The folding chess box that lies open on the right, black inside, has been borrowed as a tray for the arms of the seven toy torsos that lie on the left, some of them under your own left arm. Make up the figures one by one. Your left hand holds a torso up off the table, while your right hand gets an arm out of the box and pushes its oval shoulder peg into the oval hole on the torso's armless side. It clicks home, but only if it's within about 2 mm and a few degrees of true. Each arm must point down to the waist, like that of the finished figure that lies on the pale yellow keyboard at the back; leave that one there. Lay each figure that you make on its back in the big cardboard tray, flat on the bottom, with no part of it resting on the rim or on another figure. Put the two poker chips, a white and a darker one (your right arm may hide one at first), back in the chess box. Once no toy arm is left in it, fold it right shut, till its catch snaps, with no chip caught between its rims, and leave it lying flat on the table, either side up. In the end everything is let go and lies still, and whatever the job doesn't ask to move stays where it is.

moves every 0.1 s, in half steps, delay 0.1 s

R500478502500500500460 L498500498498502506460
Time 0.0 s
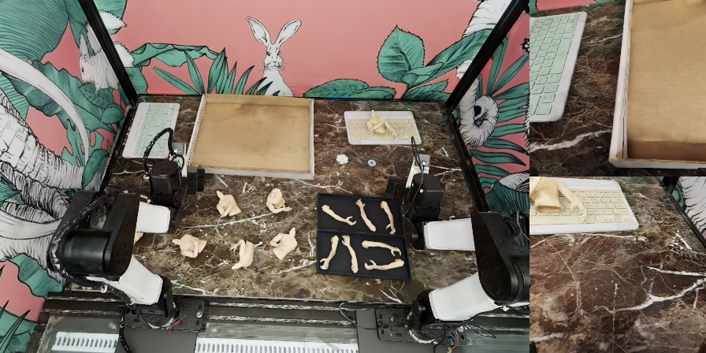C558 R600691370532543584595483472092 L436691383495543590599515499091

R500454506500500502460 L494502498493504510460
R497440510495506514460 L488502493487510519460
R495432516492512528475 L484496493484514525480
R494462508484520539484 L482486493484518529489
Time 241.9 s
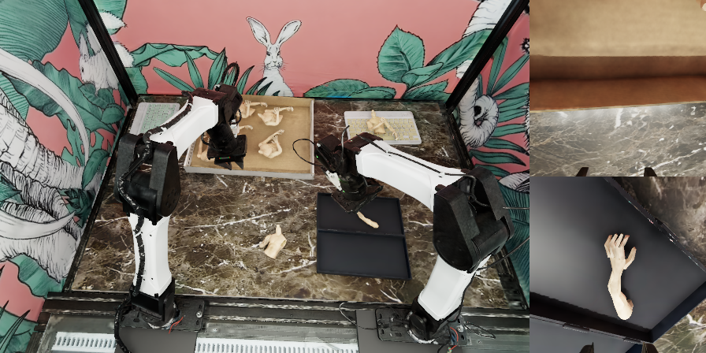C558 R559691347534594503578470556027 L476689377519598497598481496032

L550470445495518484500
L552470439493518484500
L550470433493518484500
L555472419489520483500
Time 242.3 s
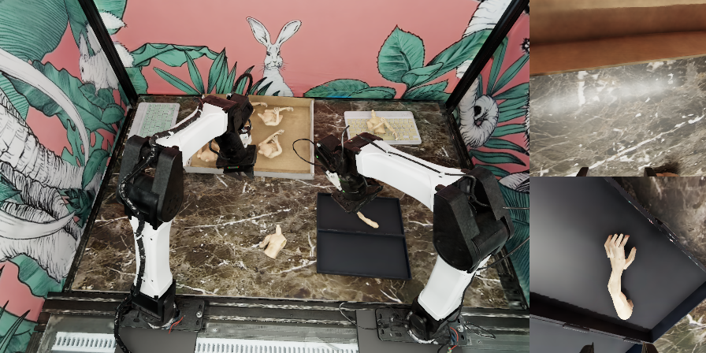C558 R559691347534594503578470556027 L483690369523597490596476489032

L546470435493518484500
L544470435491518483500
L538470432491516483500
L539470428489516483500
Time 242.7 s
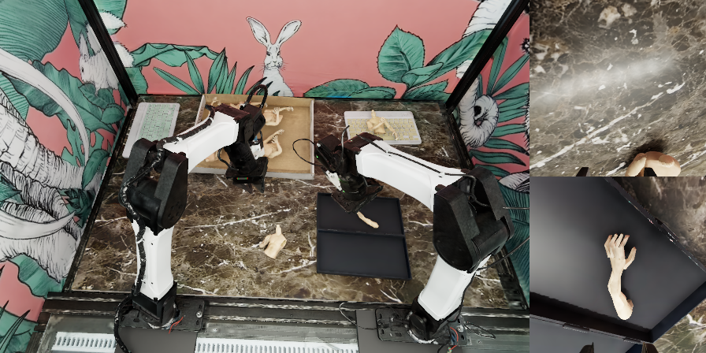C558 R559691347534594503578470556027 L490691359526595481594470482032

L538470430491516483500
L529468452495512486500
L521468459497510488500
L518468465497508488500
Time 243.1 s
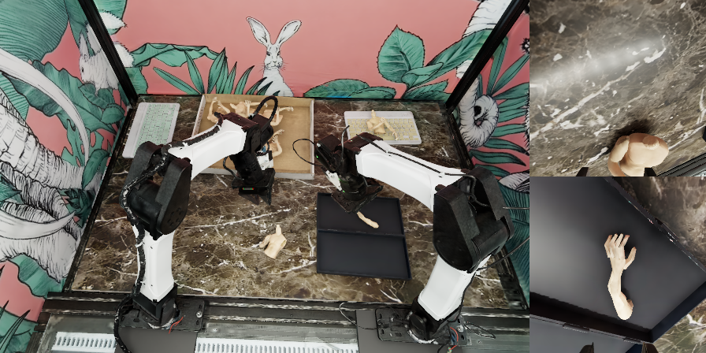C558 R559691347534594503578470556027 L495691350528592474591466478032

L516468461497508488500
L516468463497508488500
L514468467497506488500
L514468473499506488500
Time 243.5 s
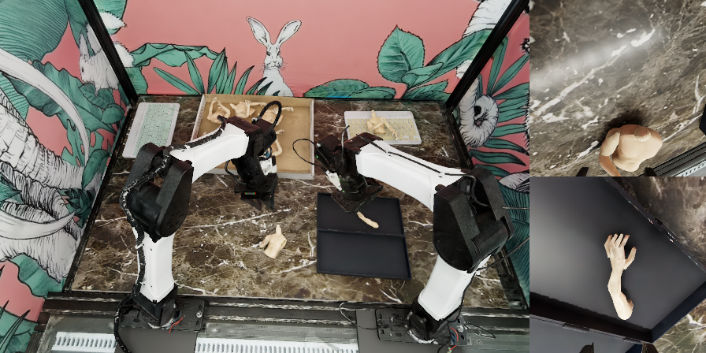C558 R559691347534594503578470556027 L497691346529591470590464476032

L514468473499506490500
L514468471499506490500
L514468473499506490500
L509468479501504490500
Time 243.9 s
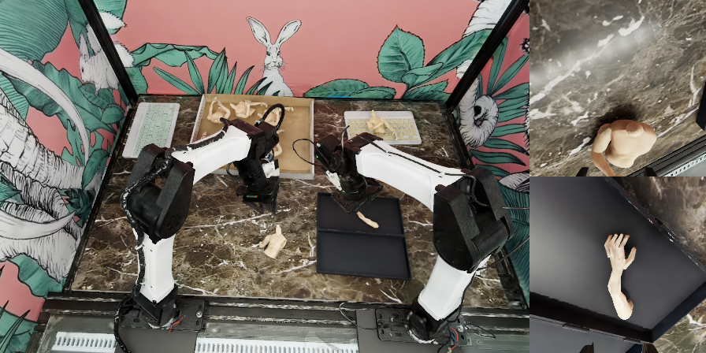C558 R559691347534594503578470556027 L498691344529590468589462475032

L507468484501504490500
L505468488503502490500
L505468490503502490500
L505468490502502492500
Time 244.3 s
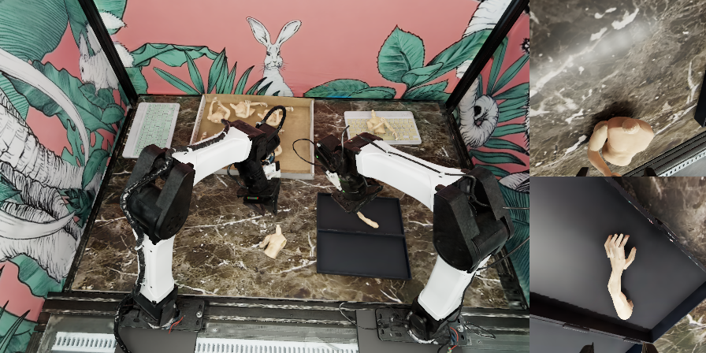C558 R559691347534594503578470556027 L498691343529590467589462475032

L505468490502502492500
L505472490500502494500
L503482490
L501494492
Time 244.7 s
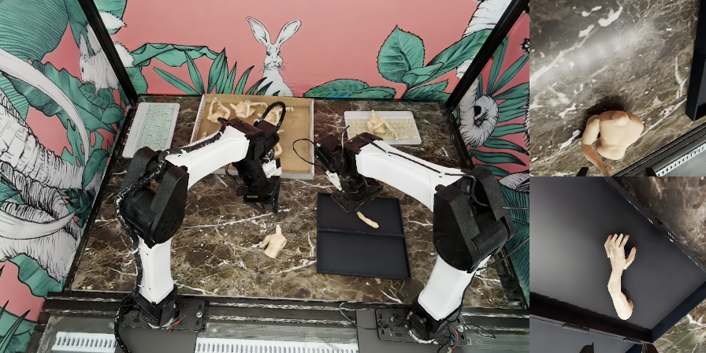C558 R559691347534594503578470556027 L499688342532589469587459473032

hold
hold
hold
hold
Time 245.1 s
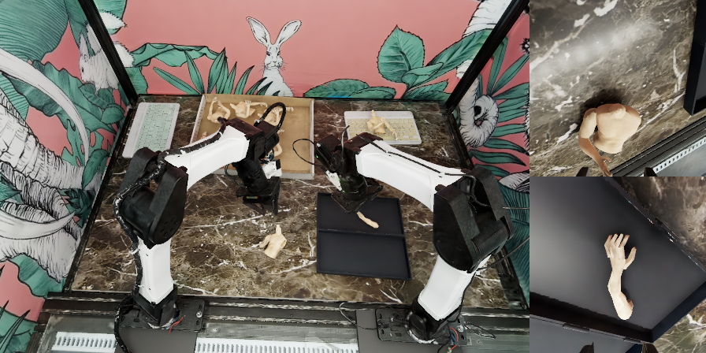C558 R559691347534594503578470556027 L499687341532589467587459474032

L502500504
L502500504
L502500504
hold
hold
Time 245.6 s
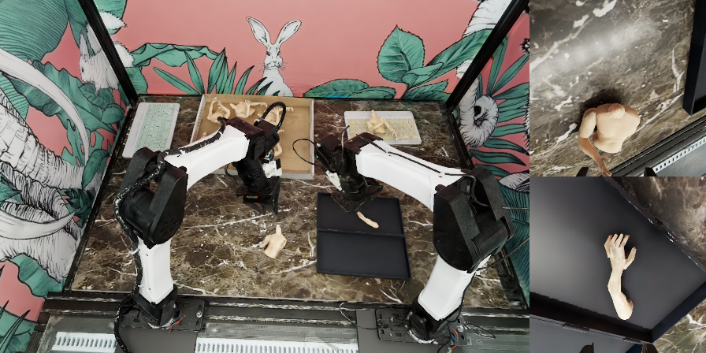C558 R559691347534594503578470556027 L499687341532589467587459474032

L500504502
L500504502
R506520498504498494500 L508526495
R510538497509496489500 L517548487
R516552499511496489500 L521566479
R515550511512498493500 L520574475
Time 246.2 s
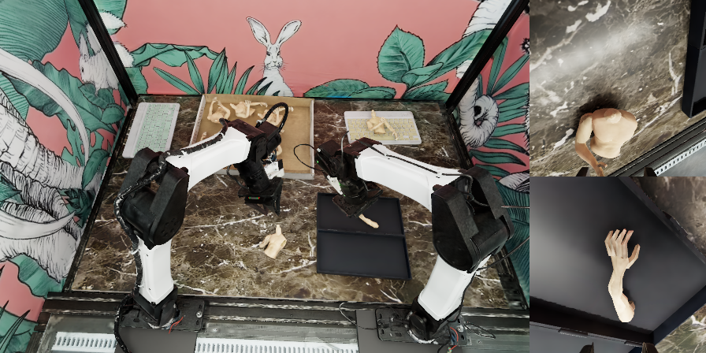C558 R561694345537593503576468556027 L501689340533589468586458472032

R511542521514498497500 L517566483
R509534523512498499500 L517554491502494500500
R507528520512498499500 L514546495502494498500
R509522519510498499500 L510542495
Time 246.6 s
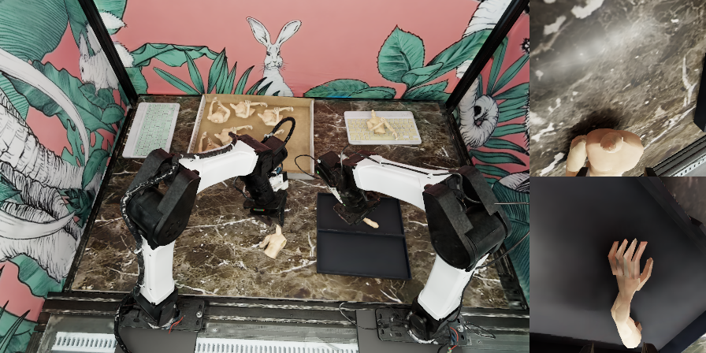C558 R563701345539592505576465555027 L503696337532589467586458471032

R507518516508496499500 L506538494
R507516514506496498500 L506536492
R505514512506496498500 L504532492498496502500
R507514512 L501528492496496504500
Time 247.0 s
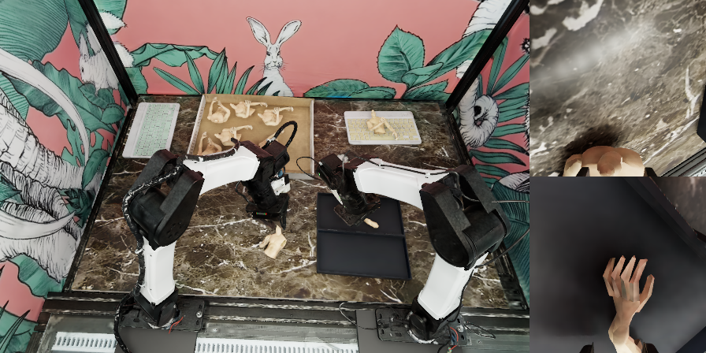C558 R564704346539592507576464555027 L505700337533589469586458471032

R509516511 L498524494496496504500
R507512512 L496520494496496504500
R505506510 L496518494496496504500
R501502510 L496518494496496504500
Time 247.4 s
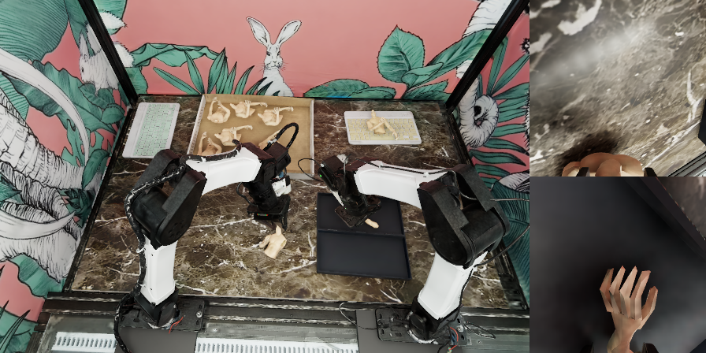C558 R565706346539592508576464555027 L505701336533589469586458471032

R501500508 L496518494496496502500
R501500510 L494516494
R501500510 L496510496
R501500508 L500504500
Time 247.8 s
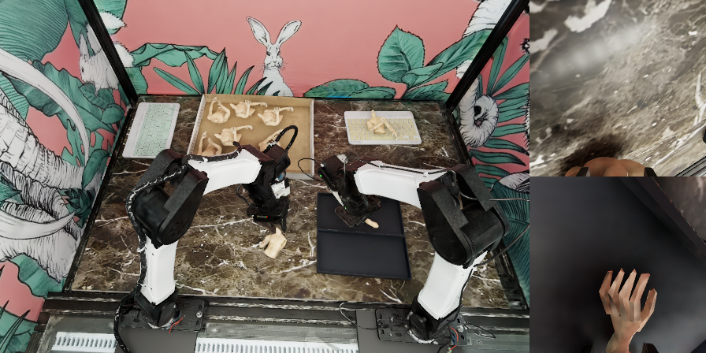C558 R565707347539592508575463555027 L505703336532589468587459473032

R502500504
hold
hold
hold
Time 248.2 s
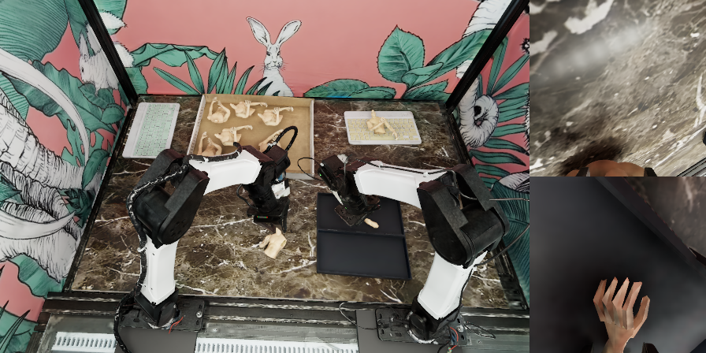C558 R565706348539591510574462555027 L505703336533589468587458473032

hold
R500504496498500500473 L498500498500500502468
R498508496498500500473 L498500498500500502468
R498508496498500500489 L498500500500500502487
